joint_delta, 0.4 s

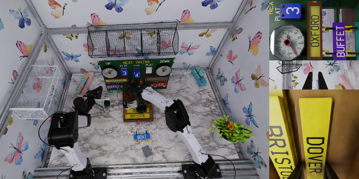R joints 39 145 127 -73 1 -51, 376 -2 22, -1 -1 -100, 100 -1 -1, 39. L joints 4 108 39 69 32 90, 463 250 172, 88 -47 -1, -1 0 -100, 9. Camera -89 36 945, 57 0 -82, -3 -100 -2

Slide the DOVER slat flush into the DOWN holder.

R497497495510499501479 L500500500500500500499
